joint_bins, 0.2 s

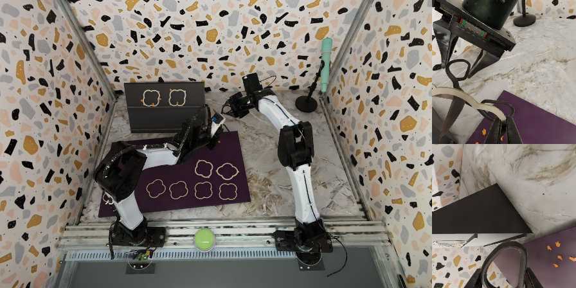R joints 21 137 124 -39 -30 76, 532 -22 144, 34 65 -68, -57 -43 -70, 39. L joints -33 100 53 25 9 14, 398 7 160, 67 -64 -37, -72 -67 -17, 5. Camera -199 -11 928, 56 4 -82, 3 -100 -2

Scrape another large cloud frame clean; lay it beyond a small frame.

128 128 127 128 120 122 0 128 128 128 137 128 128 0
